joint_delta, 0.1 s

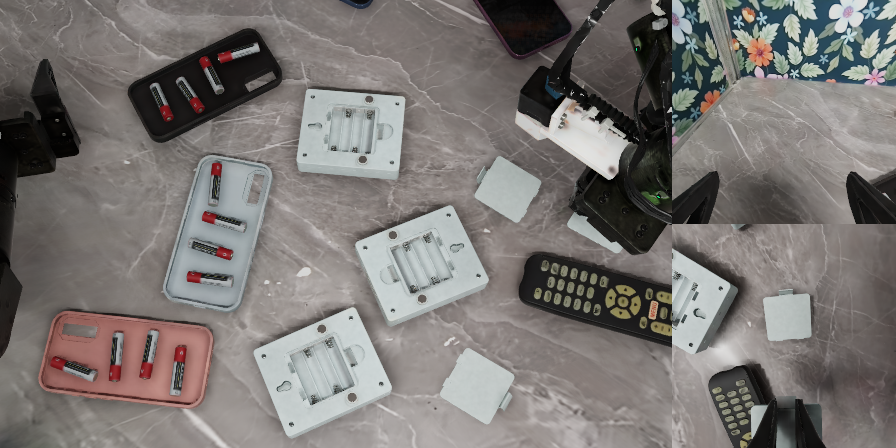R joints 20 83 52 -42 -10 -31, 274 -180 83, 20 25 -95, 79 -61 0, 13. L joints 3 94 16 64 -8 -1, 380 343 106, 96 17 -24, 17 -98 -2, 95. Camera 11 13 723, 35 3 -94, 1 -100 -3

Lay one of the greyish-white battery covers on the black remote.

R463419451468449392494
